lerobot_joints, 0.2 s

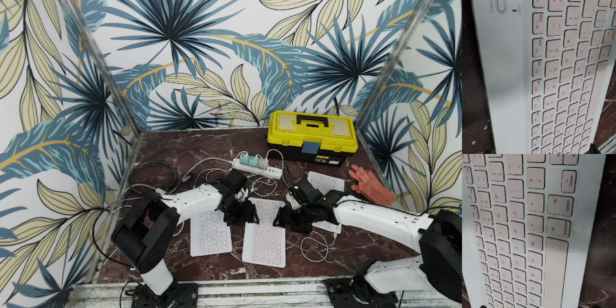R joints 38 80 42 -32 -17 49, 197 -92 57, 7 42 -90, -14 -89 -43, 63. L joints -39 97 56 -32 27 -35, 217 27 55, -10 -51 -85, -12 -84 52, 63. Camera -91 76 832, 63 1 -78, -2 -100 -3
{"right_j1.pos": 37.6, "right_j2.pos": 80.2, "right_j3.pos": 42.2, "right_j4.pos": -31.8, "right_j5.pos": -16.6, "right_j6.pos": 49.2, "right_grip.pos": 69, "left_j1.pos": -39.0, "left_j2.pos": 96.8, "left_j3.pos": 56.5, "left_j4.pos": -31.7, "left_j5.pos": 27.1, "left_j6.pos": -35.4, "left_grip.pos": 68}

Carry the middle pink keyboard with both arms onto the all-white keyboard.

{"right_j1.pos": 37.5, "right_j2.pos": 82.0, "right_j3.pos": 40.6, "right_j4.pos": -29.1, "right_j5.pos": -16.5, "right_j6.pos": 49.0, "right_grip.pos": 70, "left_j1.pos": -39.0, "left_j2.pos": 98.8, "left_j3.pos": 55.7, "left_j4.pos": -29.4, "left_j5.pos": 27.0, "left_j6.pos": -35.3, "left_grip.pos": 69}
